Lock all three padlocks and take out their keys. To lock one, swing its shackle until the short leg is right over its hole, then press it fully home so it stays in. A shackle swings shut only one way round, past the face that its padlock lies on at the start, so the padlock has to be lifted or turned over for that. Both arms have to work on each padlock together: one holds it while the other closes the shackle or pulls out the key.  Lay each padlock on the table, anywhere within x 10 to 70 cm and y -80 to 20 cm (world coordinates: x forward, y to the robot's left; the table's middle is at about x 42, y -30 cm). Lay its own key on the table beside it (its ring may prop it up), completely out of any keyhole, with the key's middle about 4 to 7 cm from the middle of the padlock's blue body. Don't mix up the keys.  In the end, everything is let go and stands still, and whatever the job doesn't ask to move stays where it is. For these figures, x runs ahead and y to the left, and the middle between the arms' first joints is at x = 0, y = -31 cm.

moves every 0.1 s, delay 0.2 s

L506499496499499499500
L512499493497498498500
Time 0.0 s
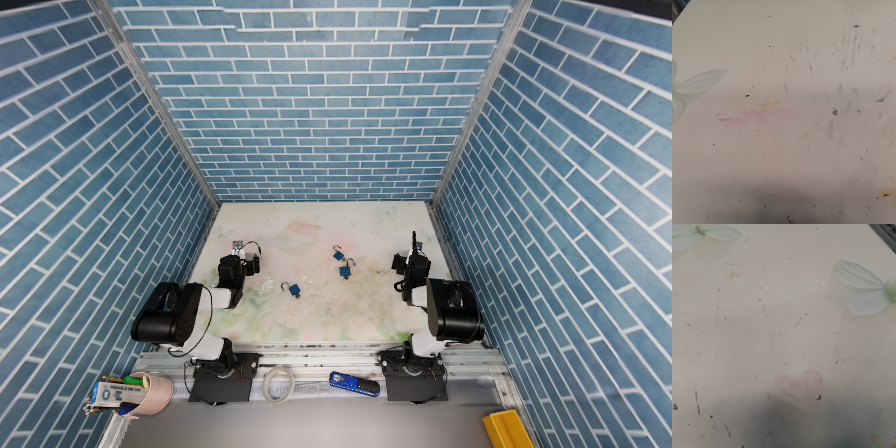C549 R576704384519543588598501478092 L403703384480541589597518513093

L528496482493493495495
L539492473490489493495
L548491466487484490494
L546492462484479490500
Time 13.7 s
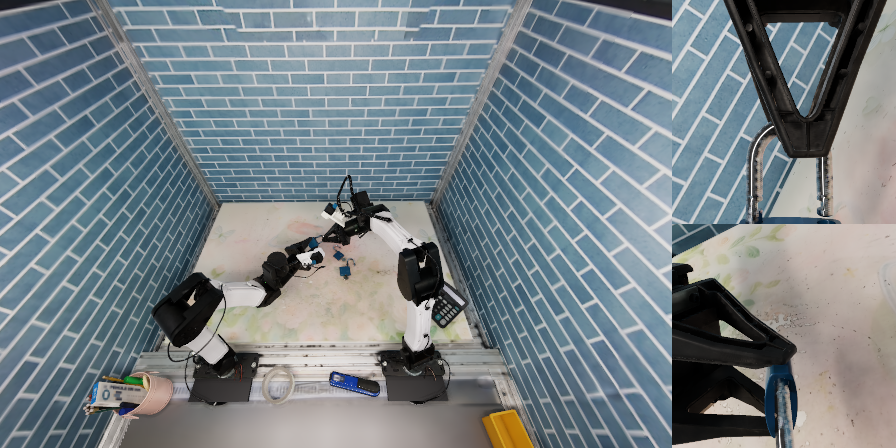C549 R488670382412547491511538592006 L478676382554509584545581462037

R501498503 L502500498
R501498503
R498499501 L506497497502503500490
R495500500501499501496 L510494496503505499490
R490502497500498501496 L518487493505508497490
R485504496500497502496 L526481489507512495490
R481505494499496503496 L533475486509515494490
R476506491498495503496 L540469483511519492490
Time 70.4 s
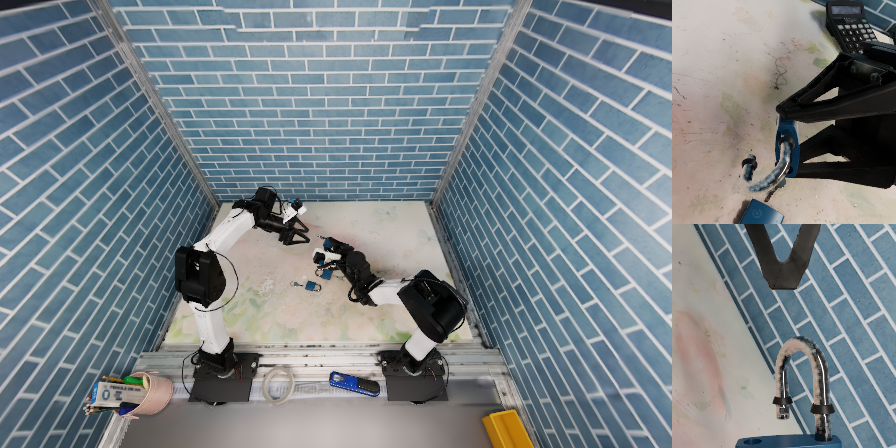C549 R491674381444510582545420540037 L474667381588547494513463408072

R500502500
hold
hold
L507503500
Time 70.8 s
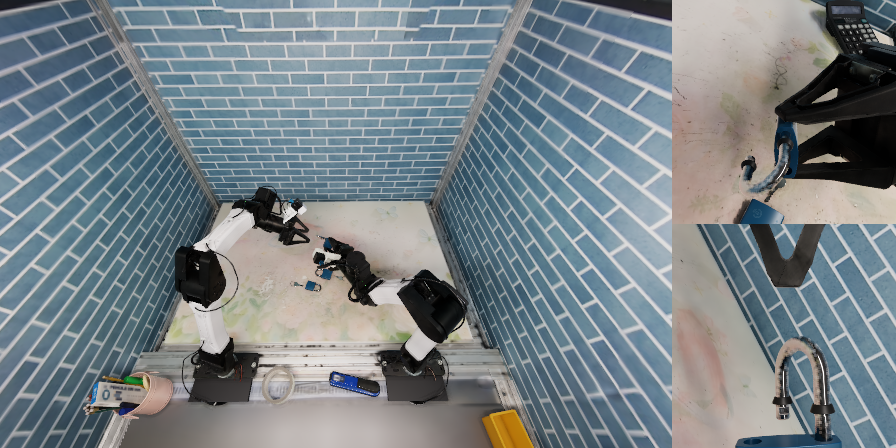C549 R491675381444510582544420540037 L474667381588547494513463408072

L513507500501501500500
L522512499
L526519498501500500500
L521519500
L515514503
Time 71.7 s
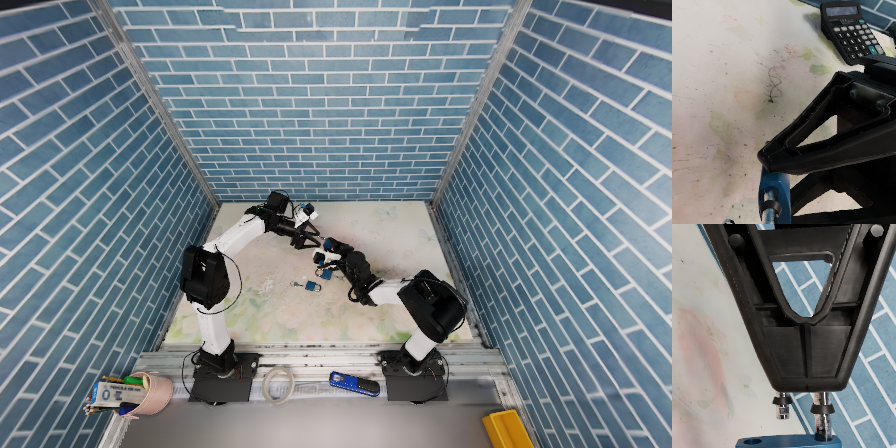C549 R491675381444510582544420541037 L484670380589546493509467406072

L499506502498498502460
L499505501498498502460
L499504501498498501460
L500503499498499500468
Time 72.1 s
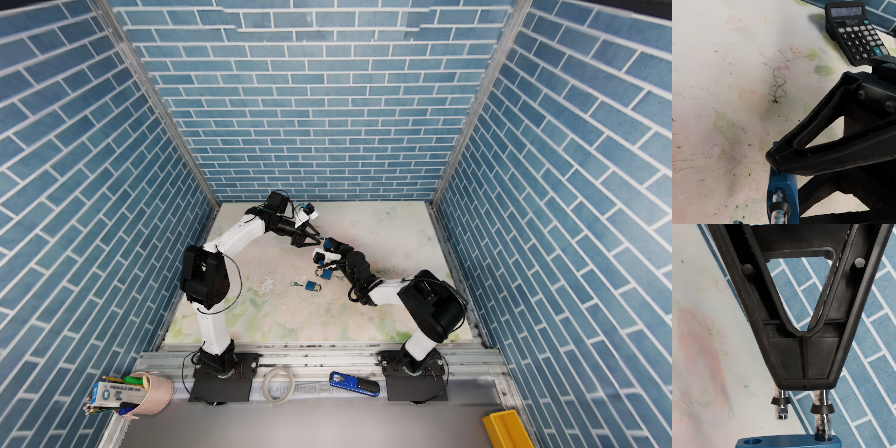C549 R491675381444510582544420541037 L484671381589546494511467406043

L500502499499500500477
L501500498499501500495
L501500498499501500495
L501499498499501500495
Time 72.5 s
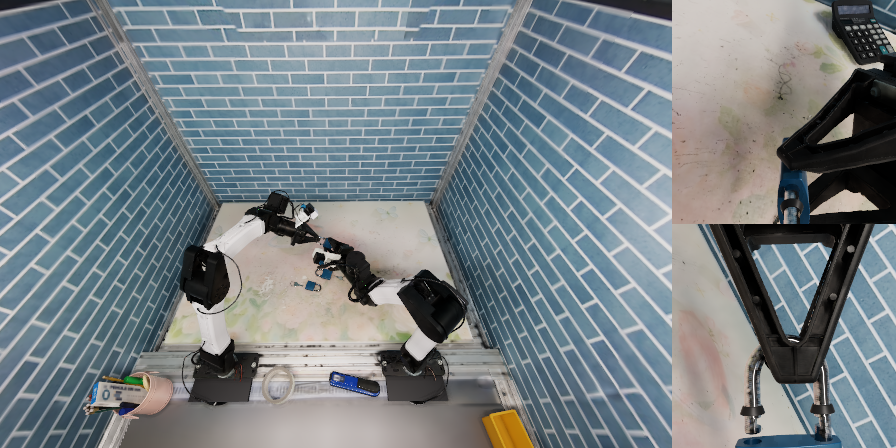C549 R491675381443510582544420541037 L483672381588547495513466407006

R496497499502498501490 L503501497
R492494497503496502490 L506502496499502499495
R484488494505493504490 L511503493498503499495
R477482492507490505490 L516505491497504498495
R470476489509486507490 L521507489497505498495
R463470485510483508490 L526508486496506497495
R462468483511482508490 L527508485494506496495
R459464481511480509490 L528508484493507496495
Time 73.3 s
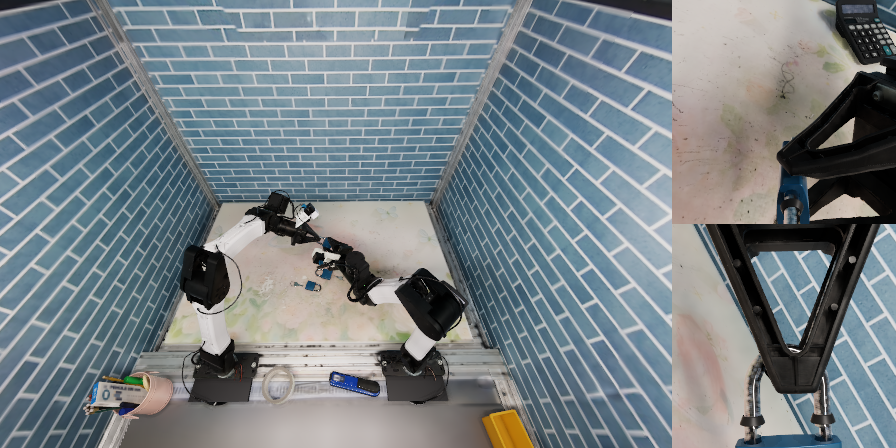C549 R490675381443509582545420540037 L483672382588548496515465407006

R458463479512479509490 L529507482492507495495
R456461477512478509490 L529507481490507495495
R455459476512477510490 L530506480490507495495
R454457475513476510490 L530506479489507494495
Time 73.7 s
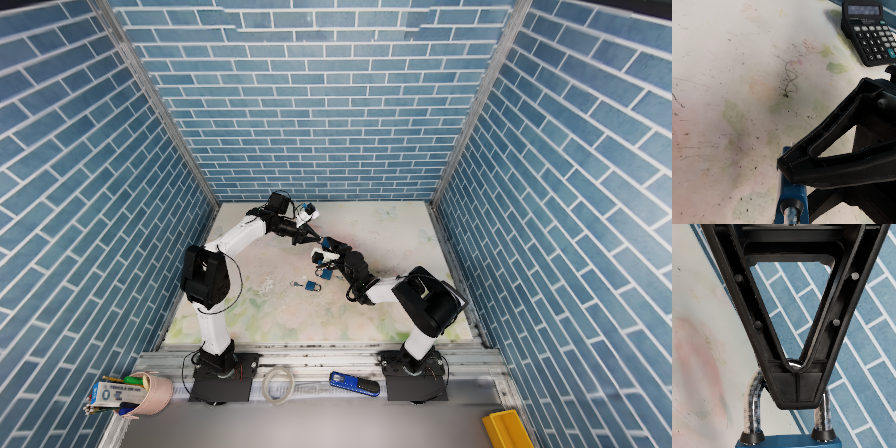C549 R490675382443508582546420539037 L484673382587549497518463409006

R454457474513476509490 L531506479490508494495
R454457474513476509490 L531506478490508494495
R454457473513476509490 L530505477490509494495
R454457473513476509490 L530505477490509494495
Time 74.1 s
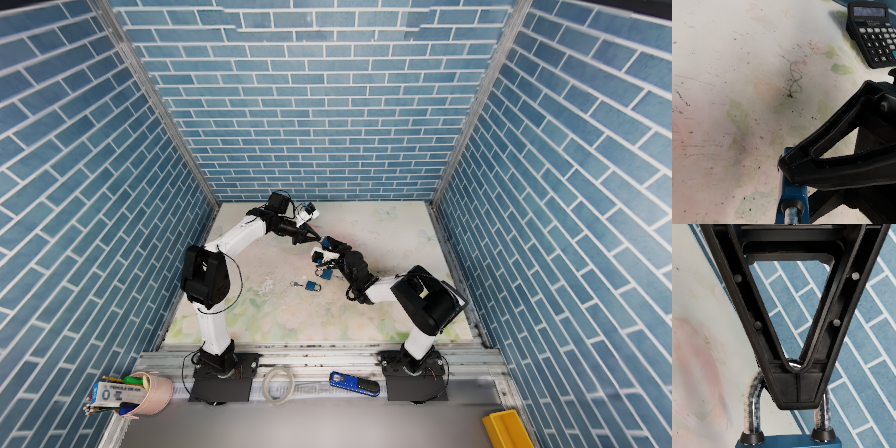C549 R489675383443508582546421540037 L484673383587549498519463409006

R454457472513476509490 L531505477490509494495
R454457472513476509490 L531505476490509494495
R454457472513476509490 L530505476490509494495
R454457472513476509490 L530505477490509494495
R469467478510483506490 L524503480493508495495
R483478484506489503490 L517501484496507495495
R496489489502495500490 L511500488498506496495
R510499494498502497490 L505498492501505497495
R509499494499501497522 L505498491501505497495
R507500495500501498521 L505499492501505498495
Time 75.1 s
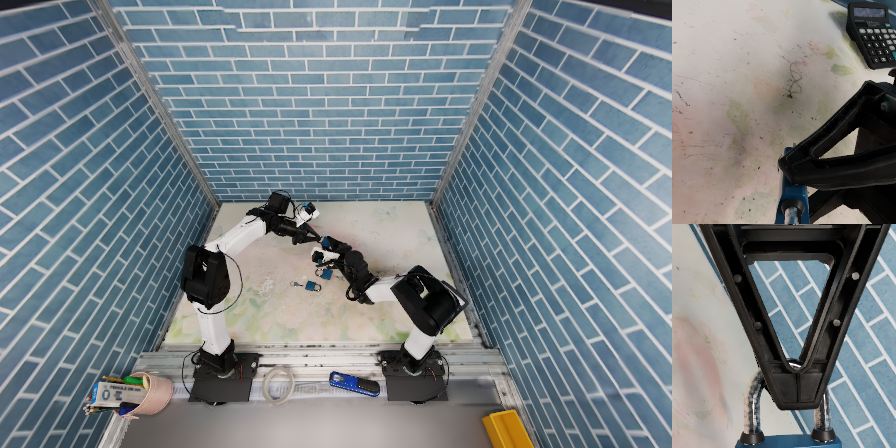C549 R490675383443508582546421540037 L484673383587549498519462409006

R505500495500500498520 L504500493500504498495
R504504495 L502498497501503498495
R504505495 L501497499501502497495
R504506495 L501497500502502497495
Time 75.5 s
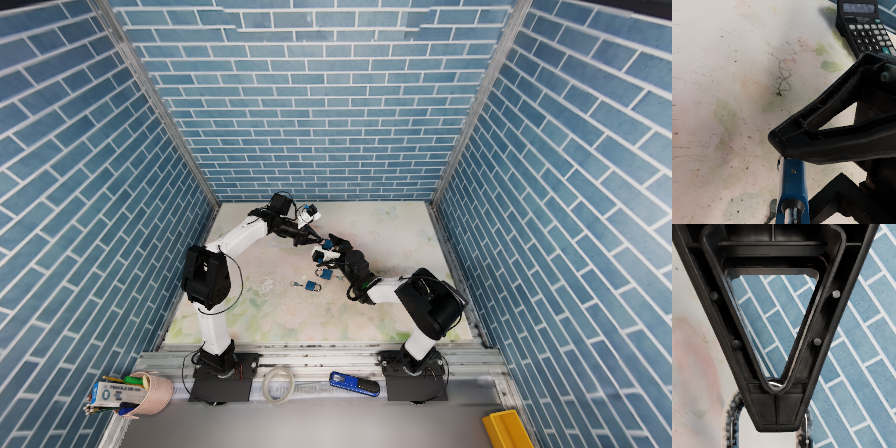C549 R490674382443508582546421540058 L485674381587549495517461409006

R507510496 L501497500501502497495
R510512498 L501497501501501497495
R515516499 L501498501
R520516501
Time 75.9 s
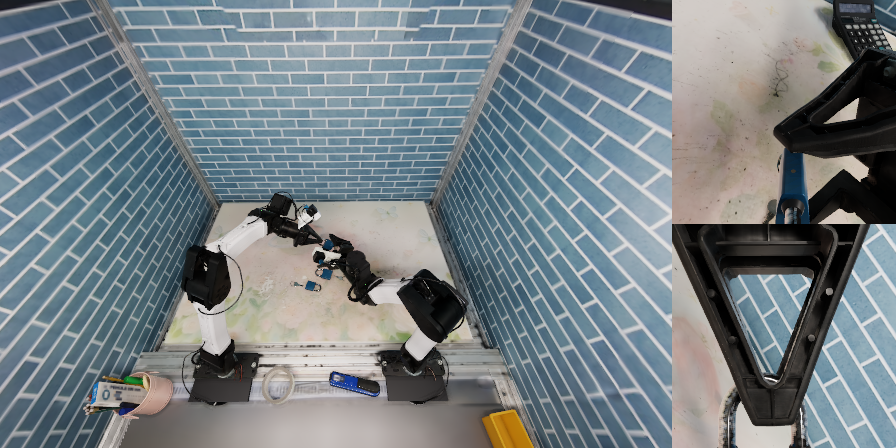C549 R491674381444509582546420540058 L485673380588548494515462409006

R517515503496497499500 L500503503496498498495
R511514504492494499500 L499506506491496497495
R502516507482489497500 L498514510481492495495
R496521508473486495500 L496522515471489494495
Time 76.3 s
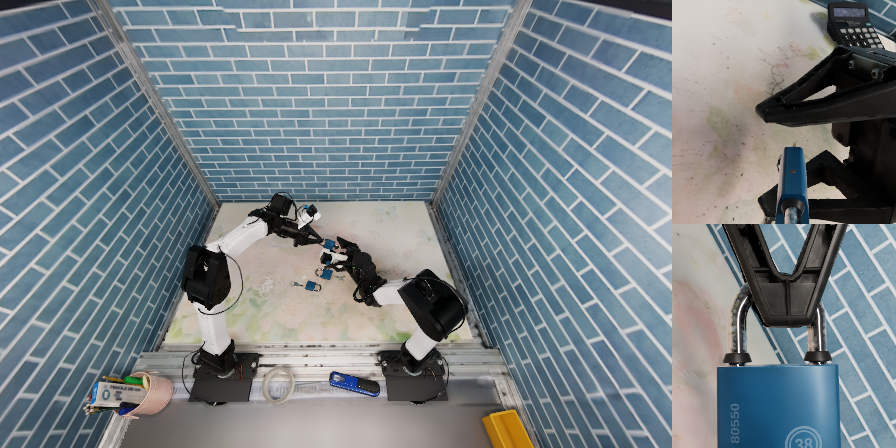C549 R498679383446513583545421541058 L486673380589546494513461409006

R491522511466484494500 L494529519464486493495
R489528508461482493500 L494529520461485493495
R491536505457482491500 L494529519460485493495
R492541503456482491500 L495529519460485493495
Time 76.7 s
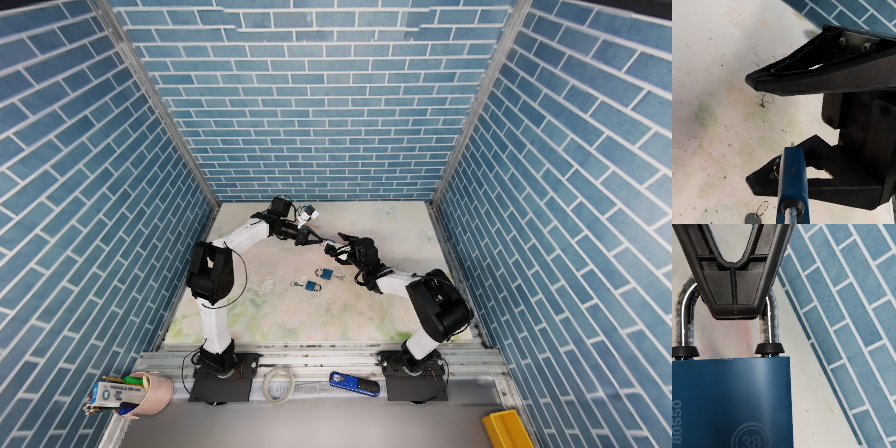C549 R499681389440531574537428560058 L485678383592537491517440422006

R493542501455482491500 L495532518458485493495
R496540498456483491500 L496533516457485493495
R498536497457483491500 L497531517457485492495
R499531497458484492500 L498529517457486491495
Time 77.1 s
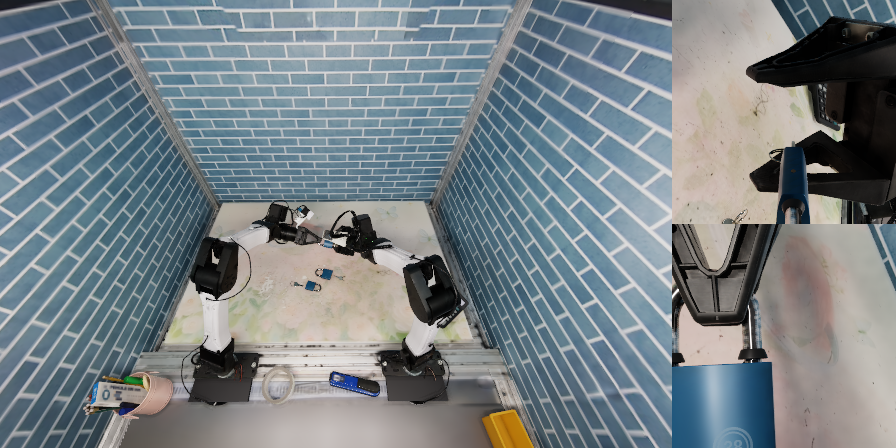C549 R497689395436560547521454587058 L483685389596526494520416450006

R501526494463486494500 L499525515462488492495
R503520490467488495500 L499522512467490493495
R505512484476491498500 L501514506476494496495
R504506482483494500500 L500508504484496498495
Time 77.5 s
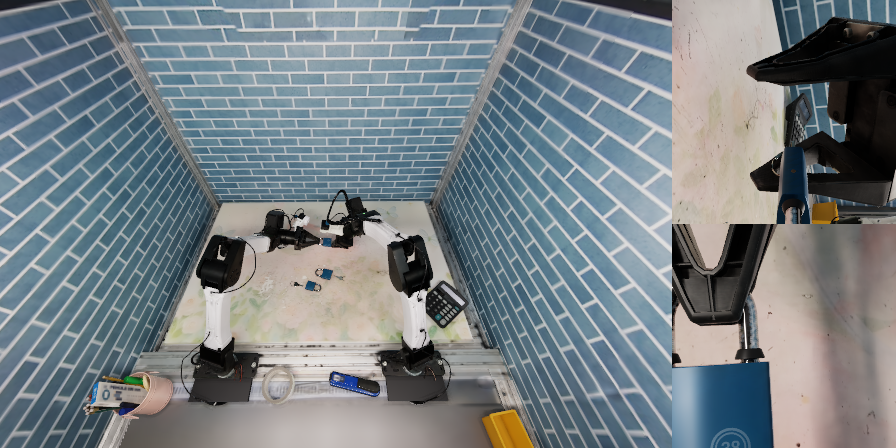C549 R495697401439578515506486599058 L482692394599517500516403485006

R504504482488496502500 L500506501490498499495
R502505484490497502500 L500506502494498500495
R500505486491498502500 L500506503496498500495
R499505487491498502500 L500507504497498501495
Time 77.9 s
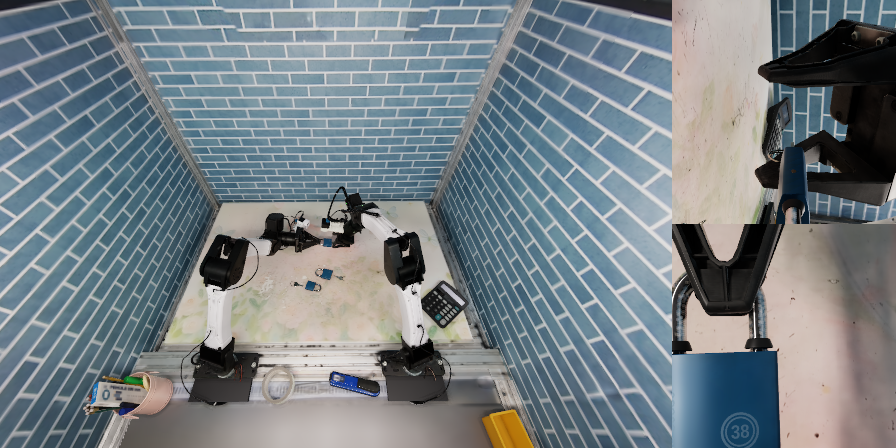C549 R496698400441580505501495600058 L482693394599513500513401499006

R499505488492499502500 L500506503498498501495
R499506491493499501500 L500504503
R500508493495499500500 L500502503
R500507496497500500500 L500501503
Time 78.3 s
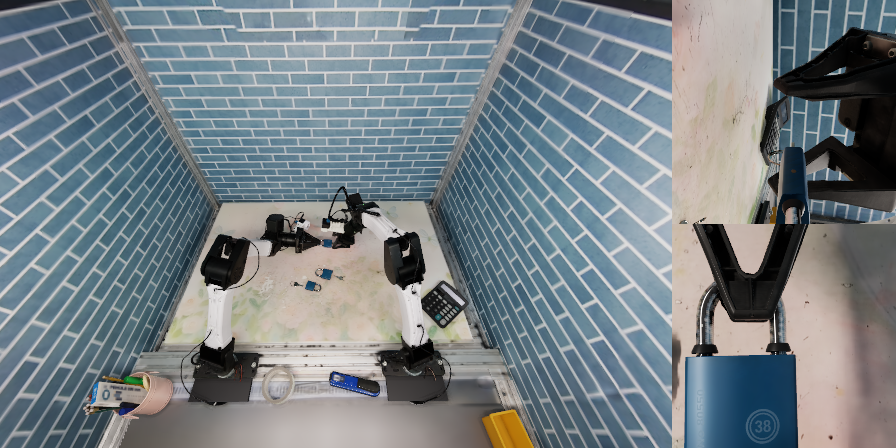C549 R496697398439579501500499600058 L482695394599513500513401503005

R501503498 L500501503
L500501503
L500501502
hold
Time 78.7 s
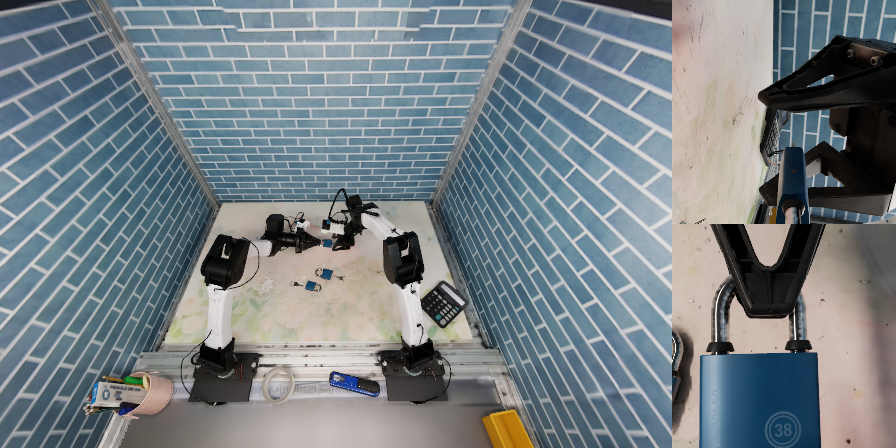C549 R496699397439579497500503600058 L482695395599513501513401503005

hold
hold
R500497501
R500496502
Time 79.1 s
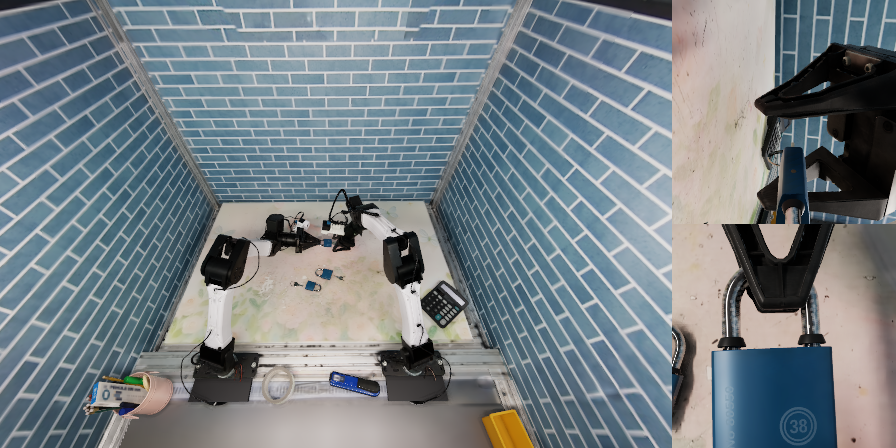C549 R496700396439579497500504600058 L482695395599514502514401503005

R500496501
R500496501
R501496496500500500488
R502496492500500500488
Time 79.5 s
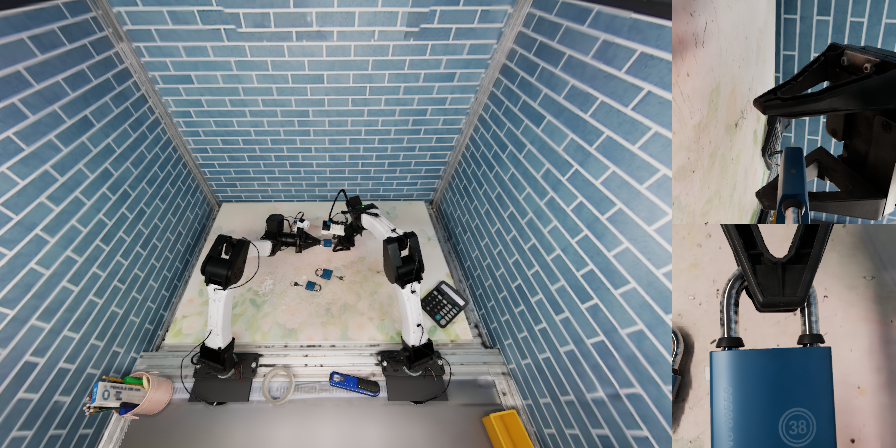C549 R496700397439579497500503600058 L482695395599514502514401503005

R502495492500500500494
R501492496
R500491500503500501482
R499493501502500501482
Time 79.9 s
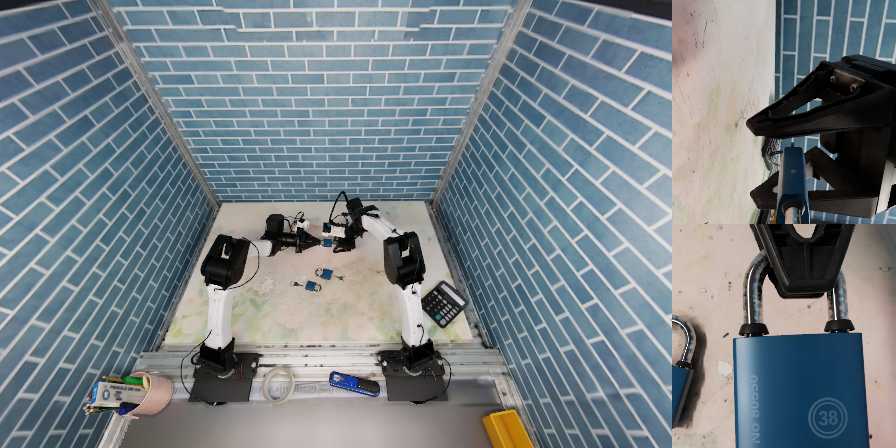C549 R497701394440580496500505600047 L482695395599514502514401503005

R499494500502500500491
R499495500
R499495500
R500497500
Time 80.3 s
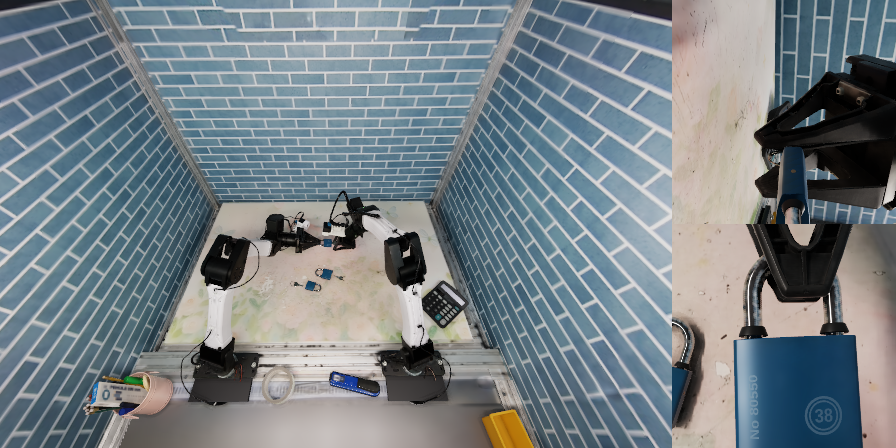C549 R497700395439579497500503600029 L482695395599514502514401503005

R498499500
R496500500
R496500500
R497500500
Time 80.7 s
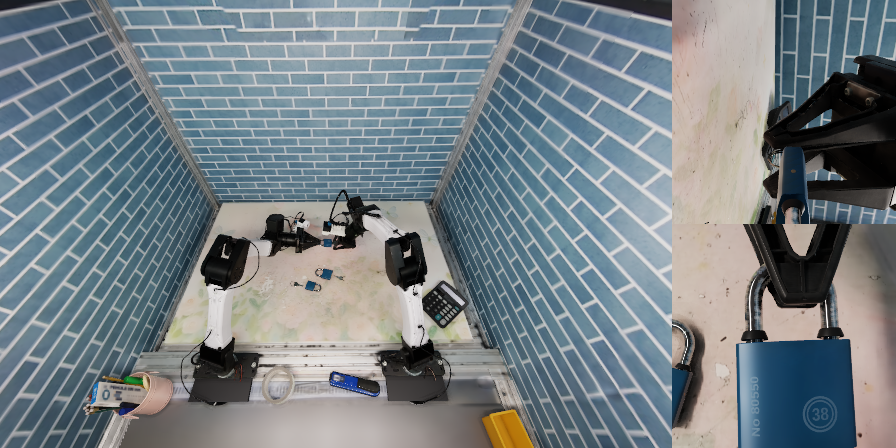C549 R497699395439579498500502600029 L482695395599514502514401502005

R497500500500500500486
R497500500500500500486
R497500500500500499492
R498500499
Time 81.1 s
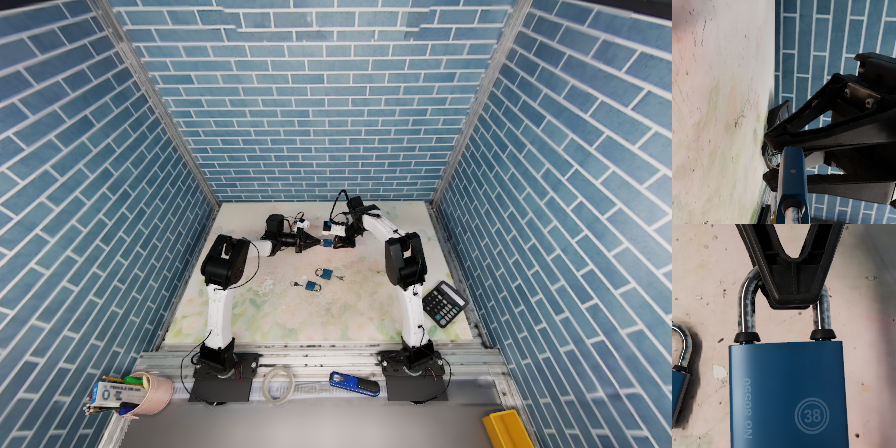C549 R497699395439579499500502600021 L482695395599514501514401502005

R498500499
R498500499
R503501499499500499507
R508502499499501498500
R516504499499502498500
R525506499498504497500
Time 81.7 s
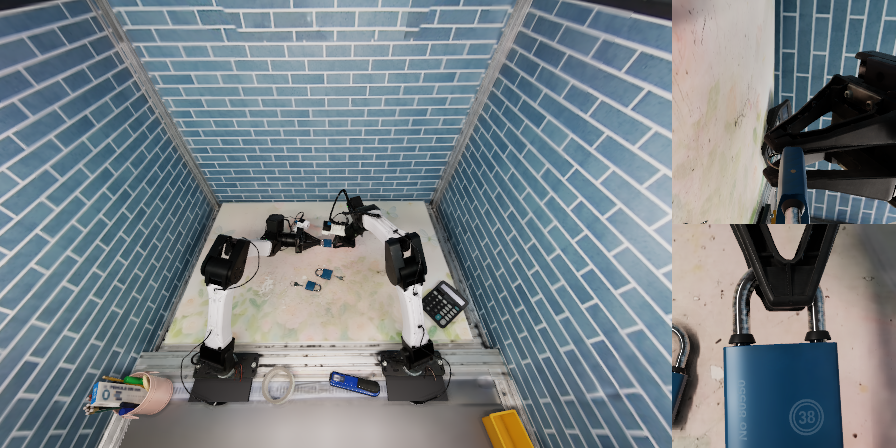C549 R497699395439579499501502600019 L482695395599514501514401503005

R532509498497505496500
R538511499497505495500
R539512501498506494500 L497500503
R537512502498505494500 L496500503
R525509500499503495500 L497500501
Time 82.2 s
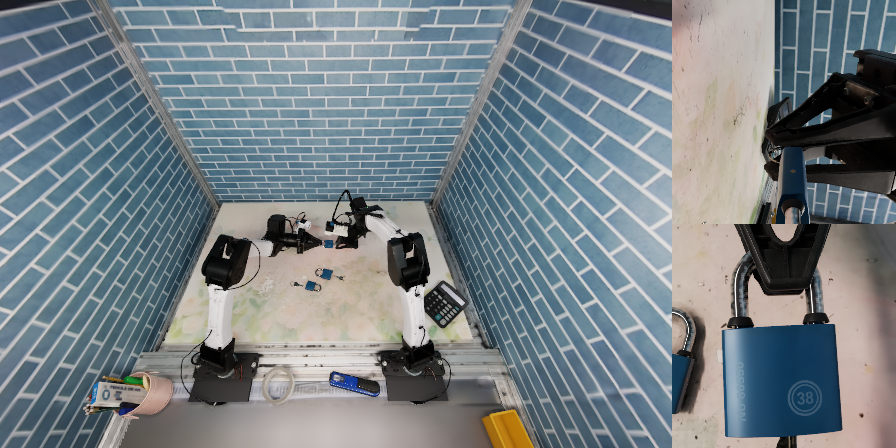C549 R501699395440580499504504600019 L484695394599514501514401502005

R515507500500501497500
R509506498 L501499498
R509506498 L501499498
R508505499 L501499498
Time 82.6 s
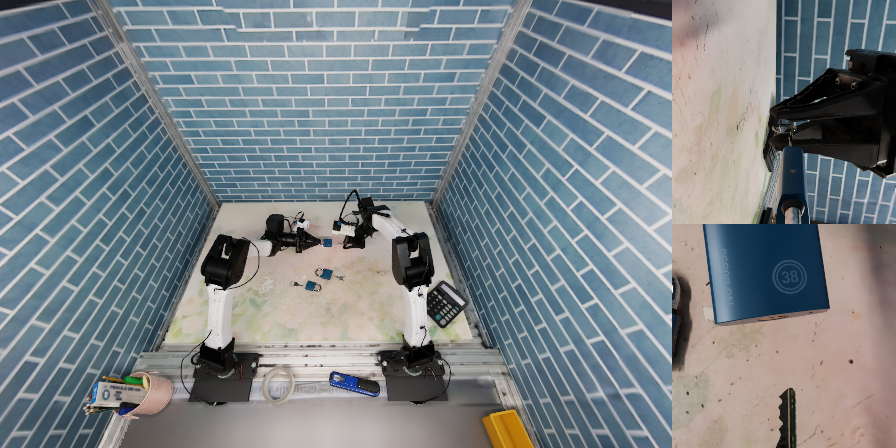C549 R508701396442581500508505599019 L482695395599514502514401502005

R508505499 L501499498
R506504500 L501499498
R505503501 L501499498
R504501502 L501500498
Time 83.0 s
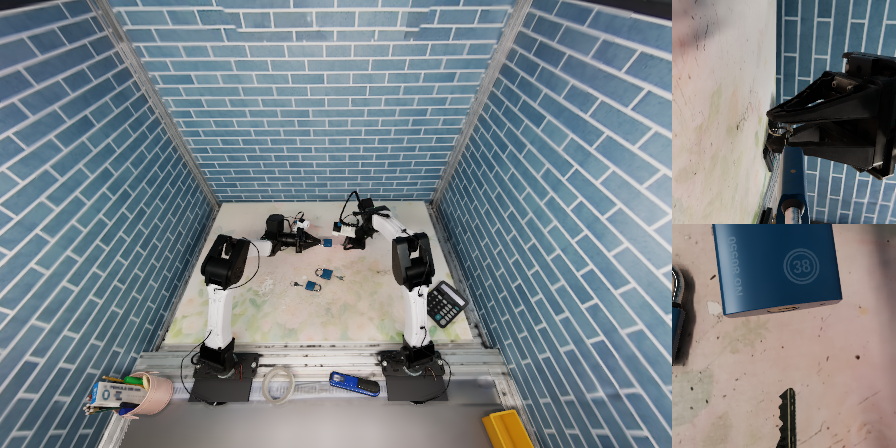C549 R508702395443582500508506600019 L482695395599514502514401502005

R503501502
hold
hold
R497504502500498498500 L501503499500501504495
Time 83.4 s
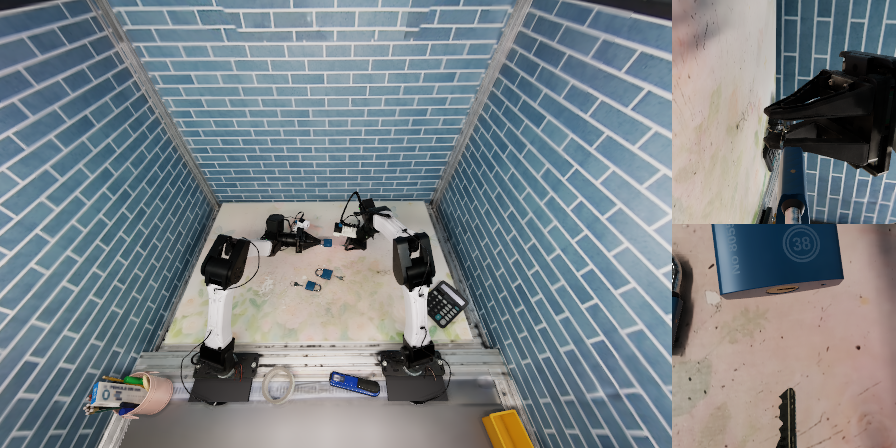C549 R509702395444583500508505600019 L482695395599514502514401502005

R494509503501496496500 L501507500500500509495
R490518506502494494500 L501514501501500519495
R486528509502493493500 L500518504503499527495
R484539507500493494500 L500527501503499528495
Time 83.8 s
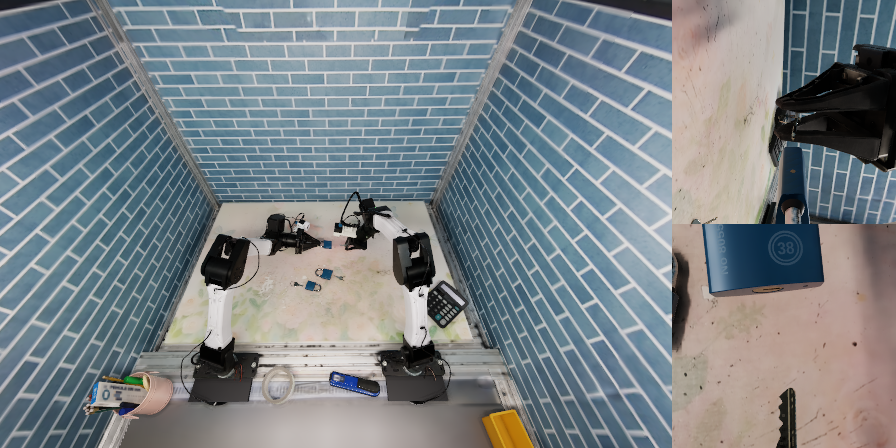C549 R510702395445584501507503600019 L482697395598518501518402503005

R487546504498495495500 L498537496501500527495
R492541503498498497500 L496544493498500520495
R494534504 L495544496498499513495
R495530501 L496536498499499508495
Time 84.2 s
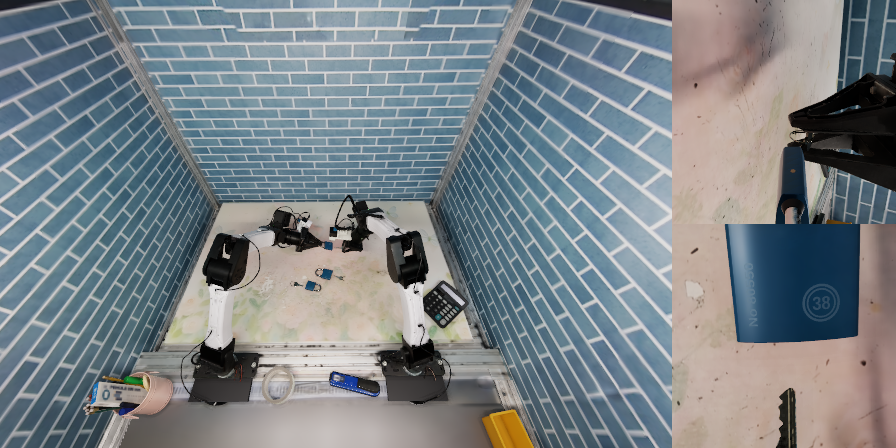C549 R506709396449586499501502600019 L483702396592538502538408499005

R495530499 L497526500500499505495
R496529497497499498500 L499517500501499503495
R496527497496499498500 L499513500
R496524497496499499500 L499510500
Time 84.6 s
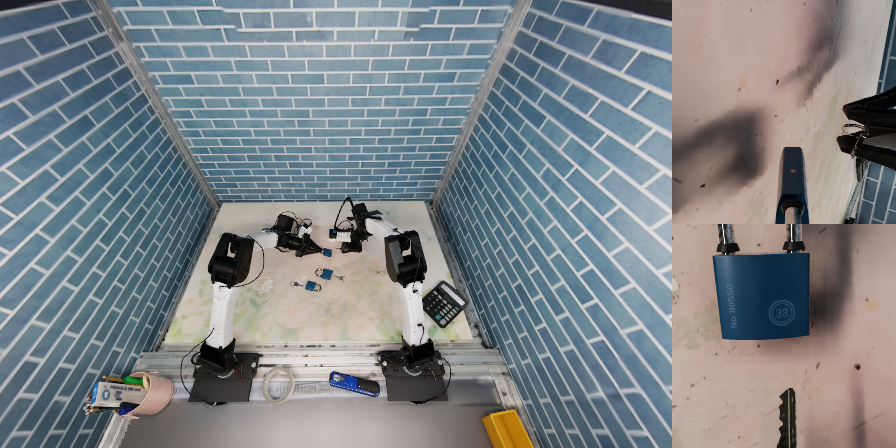C549 R506713398449586501501500600019 L482712395589545500545411502005

R496522496496499499500 L499509500
R496520496496499499500 L499508499
R496519496496499499500 L499508499
R496519495496499499500 L499508499
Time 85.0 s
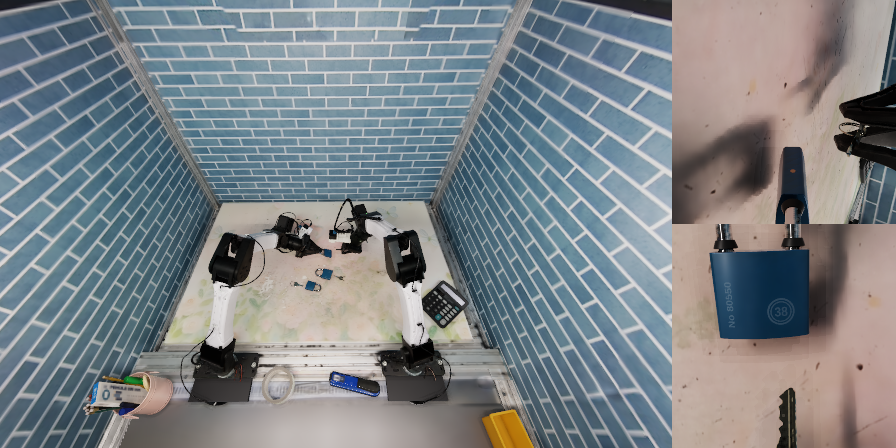C549 R506714398450586501501499600019 L482713396589545501545411501005

R496517496496499499500 L499507499
R497509497 L500506499
R498502500 L500505499
R499498501 L501503500
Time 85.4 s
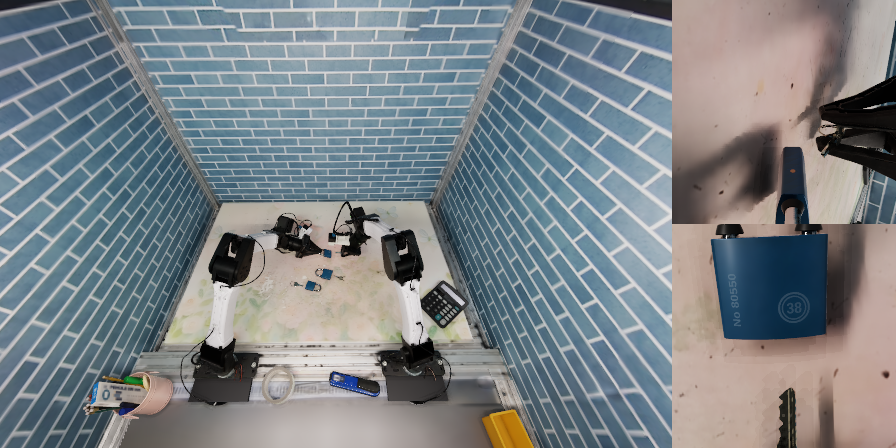C549 R505719397451587498500503600019 L482714395589546501546411501005

R499498502 L501502500
R499498502 L500502499
R499498502 L500502499
R499498502 L500502499
